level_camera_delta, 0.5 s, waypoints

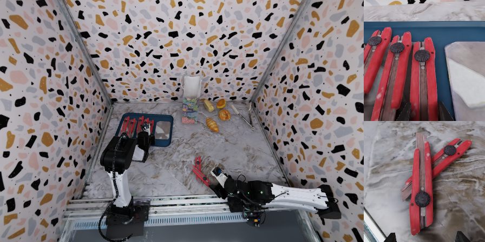R 192 823 236, -55 70 45, 68 7 73, 60. L -197 858 562, 0 44 90, 100 2 -1, 28. Camera 882, 2 79 62, 100 -3 0

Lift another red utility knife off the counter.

R474526512500500497489 L500497500501500500515
